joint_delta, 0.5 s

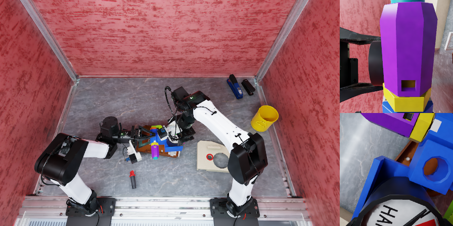R joints 33 105 94 -75 -22 -85, 263 -57 161, -15 33 -93, 88 48 3, 68. L joints -18 101 31 56 70 104, 267 47 142, 1 -100 -9, 1 9 -100, 58. Camera -83 -38 924, 52 1 -85, 1 -100 -1

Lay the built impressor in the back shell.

R499499506495499499459 L631414461275544584499
